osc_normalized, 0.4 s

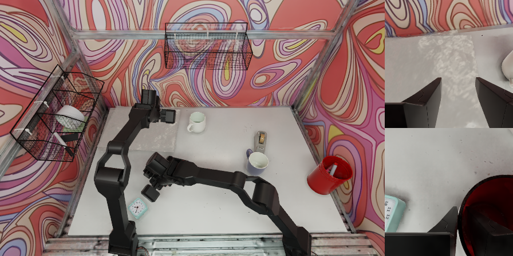R 247 228 77, 30 54 -79, 87 -49 0, 6. L 533 228 173, 71 -10 -70, -13 -99 1, 35. Camera -133 68 865, 64 0 -76, 0 -100 0

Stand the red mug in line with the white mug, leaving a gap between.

[0.006, -0.020, 0.105, -0.003, 0.002, 0.000, 1.00, 0.000, 0.000, 0.000, 0.000, 0.000, 0.000, 0.20]
